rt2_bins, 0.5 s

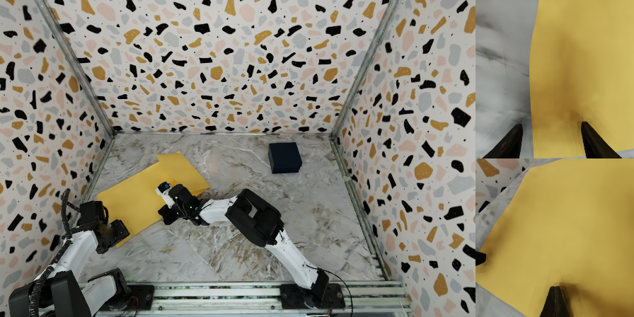R 296 235 16, 22 80 -55, 76 -50 -42, 0. L 193 373 19, 34 10 -93, 61 -78 14, 60. Camera -145 -44 875, 64 -3 -77, -1 -100 2

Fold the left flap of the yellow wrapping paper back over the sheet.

0 126 124 121 121 132 128 255 140 118 129 130 125 128 90
